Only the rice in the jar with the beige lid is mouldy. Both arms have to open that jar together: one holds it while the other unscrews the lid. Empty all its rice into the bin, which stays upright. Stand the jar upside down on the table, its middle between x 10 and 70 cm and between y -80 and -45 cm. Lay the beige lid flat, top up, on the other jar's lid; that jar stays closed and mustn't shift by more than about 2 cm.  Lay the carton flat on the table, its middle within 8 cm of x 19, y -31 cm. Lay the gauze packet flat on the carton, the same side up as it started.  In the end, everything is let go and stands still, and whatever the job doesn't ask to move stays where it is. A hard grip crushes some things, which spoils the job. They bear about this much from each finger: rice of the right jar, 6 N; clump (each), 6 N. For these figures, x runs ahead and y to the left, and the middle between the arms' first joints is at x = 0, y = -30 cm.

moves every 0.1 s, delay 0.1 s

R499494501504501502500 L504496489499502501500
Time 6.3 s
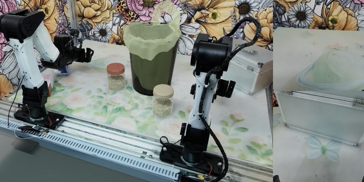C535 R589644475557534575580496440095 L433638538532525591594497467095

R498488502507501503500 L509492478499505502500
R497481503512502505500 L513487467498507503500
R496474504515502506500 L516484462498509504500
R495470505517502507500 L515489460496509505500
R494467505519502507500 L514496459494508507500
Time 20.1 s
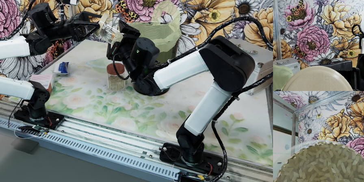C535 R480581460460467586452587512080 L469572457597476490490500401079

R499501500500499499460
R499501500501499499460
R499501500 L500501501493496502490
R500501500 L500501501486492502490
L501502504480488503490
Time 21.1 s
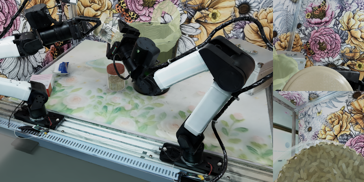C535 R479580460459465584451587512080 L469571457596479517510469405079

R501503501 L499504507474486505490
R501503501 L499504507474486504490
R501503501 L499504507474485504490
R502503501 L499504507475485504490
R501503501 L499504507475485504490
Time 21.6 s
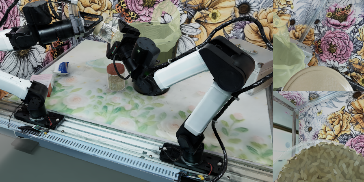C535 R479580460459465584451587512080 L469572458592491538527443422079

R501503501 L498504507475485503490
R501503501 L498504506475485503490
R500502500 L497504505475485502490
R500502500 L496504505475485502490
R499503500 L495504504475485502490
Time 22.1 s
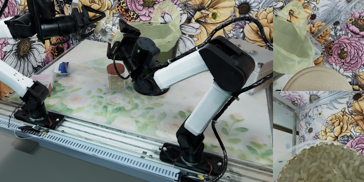C535 R480580460460465585451586512080 L469572459584509553541425448079

R499503500 L495504504475485502490
R498503500 L494505503475485502490
R497503500 L494506502475485502490
R496504499 L493507501475485502490
R496504499 L493507501475485502490
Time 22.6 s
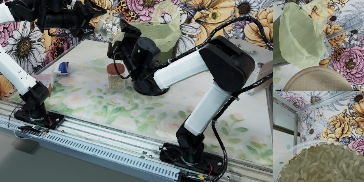C535 R480580460462465585451586513080 L468572460573529562550416480079

R496504499 L492507501475485501490
R497504500 L490505501482489500490
R497503500 L489503500488494500490
R497502500 L485499500493497500490
R497500499 L484495500496499500490
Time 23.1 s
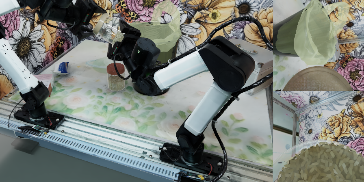C535 R480581460460466585452587512080 L466573460565543563553415504079

L486493501
R499498499 L488493501
R504489498502500505490 L489498501
R508478497504501509490 L489502501502500505490
R509477496505501509490 L488504501502500506490
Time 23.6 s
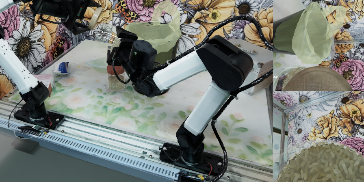C535 R478587461457474586460591508080 L463569460567541562548412507079

R508477496504501509490 L486503502503499507490
R508478497504501509490 L486503503503499506490
R507481498503501508490 L488504503503498507490
R505486500502501506490 L491506504503498507490
R503492500501501503490 L492507503503498507490
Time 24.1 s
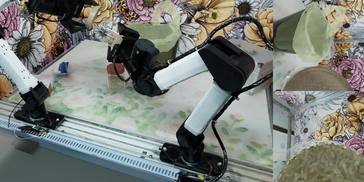C535 R479582460459468585454588511080 L461567460568542561547412508079

R501496500 L493507503503499506490
L493507503504499507490
L495506503503499506490
L496505502503499505490
R499502501 L497502502
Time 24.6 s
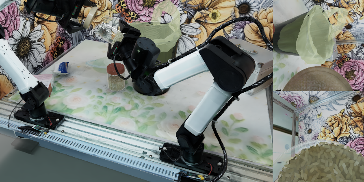C535 R480581460460466585452587512080 L459569461565543562551414506079

R499502501
R499502501
R498502500
R498502500
R499503500
R499503501
R499503500
R499503500
R499502500
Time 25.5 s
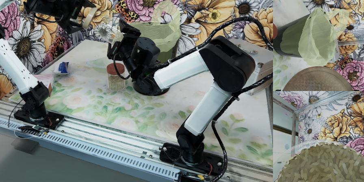C535 R480581460460466585452587512080 L459569461564543563552415505079

hold
hold
hold
hold
R510494503500501498490 L491500501501502503490
R520489507500502496490 L481500503502503507490
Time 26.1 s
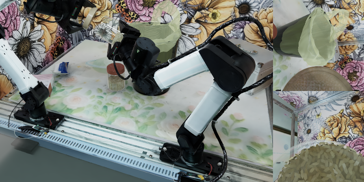C535 R480581460460468586453588511080 L459569461564543563552415505079

R531482510500503494490 L476504507503505511490
R535478512500503492490 L475510509505506515490
R531481513498502490490 L475515510505508518490
R527487515497500487490 L484522511505509519490
R525493517495500486490 L493528511504510520490
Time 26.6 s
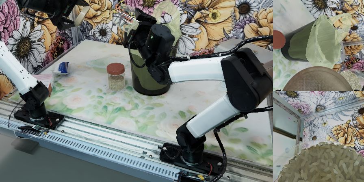C535 R497569465466467588459590518080 L449568466561546564561421500079

R524496518494500485490 L503534509504512521490
R513500512495499488490 L509526502502512516490
R514498513496499487490 L514525502502513514490
R519495516496500486490 L518526505502513513490
R527489520497502485490 L519533510502512514490
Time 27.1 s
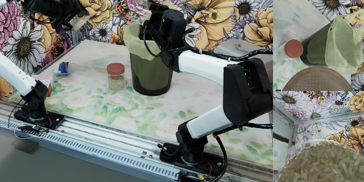C535 R508567472465478591473595513080 L449578472553556564577436492079

R520490515498502489490 L517525505501511510490
R516495517497501488490 L520524505502512510490
R517500522495502486490 L521525509502512511490
R525498528495504483490 L521532514503511513490
R531494531496506482490 L523536515503511515490
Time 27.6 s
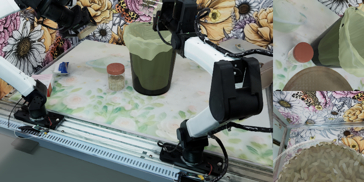C535 R520562480469486594488599511080 L454589478547562562586451484079

R529493530497505481490 L525536514504512514490
R524495527497504482490 L523532513504512512490
R520498525496504481490 L522533513504512513490
R518499525496504479490 L521534513504511513490
R514500520497503481490 L519528510503509510490
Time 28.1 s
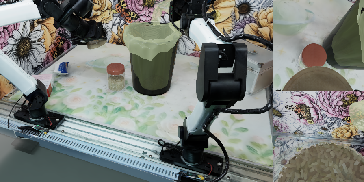C535 R531558491474497596510599506080 L461603484539569561592472473079

R510503517497502479490 L518532510503509511490
R505506514496502476490 L518533510504509511490
R498507513496500473490 L519538511505509512490
R494508510497500471490 L519541511505508514490
R492511509496500471490 L517539511505507513490
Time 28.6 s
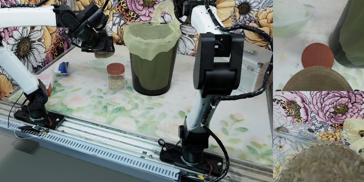C535 R533558495475508596536593502080 L467617488533573560592490462079

R490513508496499470490 L516535510506507512490
R491513509496500470490 L510523506505505507490
R492513509496500470490 L506512504504503503490
R492514510495501470490 L503503501
R493516510494501470490 L501503500
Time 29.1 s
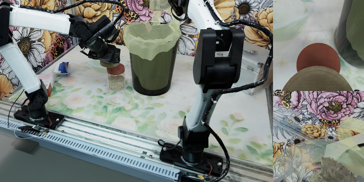C535 R527560497474519595565576502080 L471625491528573562590501457079

R495519510494502470490 L500504499
R495523510492502469490 L499505498
R495527510491502469490 L499504498
R496529510490502470490 L499503499
R500528508491503477490
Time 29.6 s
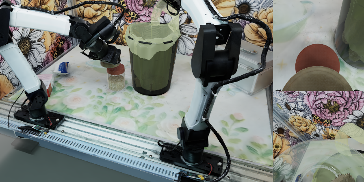C535 R522560498479529594587550504080 L471626491528573562590502457079

R501527508491503479490
R501526507492503480490
R498526508491503479490
R499527507491503484490
R500528508491503483490
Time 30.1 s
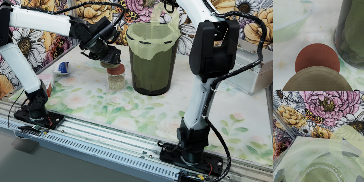C535 R519560499485534593595531504080 L471627491529573562590502457079

R501529507490503482490
R501526507491503485490
R502525506492503490490
R504525504492504493490
R504524504493504495490
